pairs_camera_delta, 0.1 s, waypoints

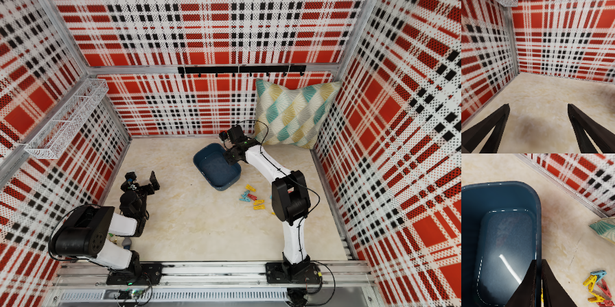R -1 15 946, -28 15 95, 80 -51 32, 5. L -402 102 883, -21 -72 66, 98 -19 11, 87. Camera 889, -1 -64 -77

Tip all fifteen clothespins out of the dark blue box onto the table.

R: position x=-66 y=+36 z=+34 rotation rx=-6.3 ry=-6.4 rz=+7.9 grip=-5 | L: position x=+0 y=+0 z=+0
